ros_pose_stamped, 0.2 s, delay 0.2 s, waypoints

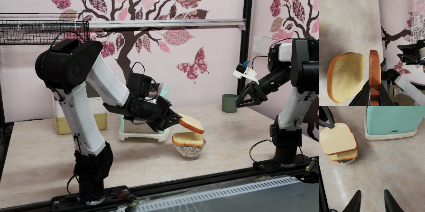R 180 -242 168, 41 67 -62, 85 -53 -1, 37. L 174 -7 137, 23 -90 -38, -13 -41 90, 10. Camera -784 407 488, 90 -33 -28, -34 -94 0
right_pose: {position: {x: 0.1800, y: -0.2423, z: 0.1676}, orientation: {x: -0.787, y: -0.437, z: -0.380, w: 0.214}}
right_gripper: {position: 0.0373}
left_pose: {position: {x: 0.1739, y: -0.0072, z: 0.1374}, orientation: {x: 0.829, y: 0.008, z: 0.131, w: 0.543}}
left_gripper: {position: 0.0103}

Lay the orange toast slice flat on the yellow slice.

right_pose: {position: {x: 0.1796, y: -0.2417, z: 0.1680}, orientation: {x: -0.787, y: -0.437, z: -0.379, w: 0.213}}
right_gripper: {position: 0.0376}
left_pose: {position: {x: 0.1709, y: -0.0058, z: 0.1191}, orientation: {x: 0.832, y: 0.010, z: 0.133, w: 0.538}}
left_gripper: {position: 0.0000}
